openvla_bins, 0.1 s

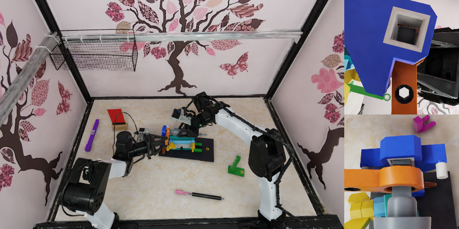R 39 84 907, -68 46 57, 12 -70 71, 33. L -35 120 858, 92 -23 33, 1 -81 -58, 28. Camera 894, 0 -64 -77

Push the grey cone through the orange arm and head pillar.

128 128 129 132 129 128 0 127 128 128 129 127 128 0
